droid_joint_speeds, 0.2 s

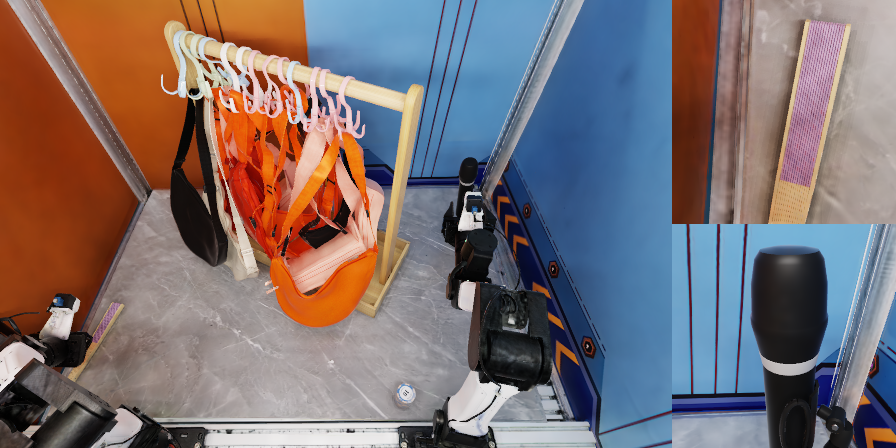R joints -12 100 43 58 0 -8, 480 -406 208, 98 -20 2, -20 -97 14, 71. L joints 60 74 40 -29 23 56, 201 522 81, 56 18 -81, 3 -98 -20, 46. Camera -108 -91 873, 63 1 -77, 0 -100 -2

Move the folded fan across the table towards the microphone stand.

[0.00, 0.00, 0.02, 0.00, -0.01, -0.02, 0.25, 0.01, -0.02, -0.02, 0.03, 0.02, 0.00, 0.51]
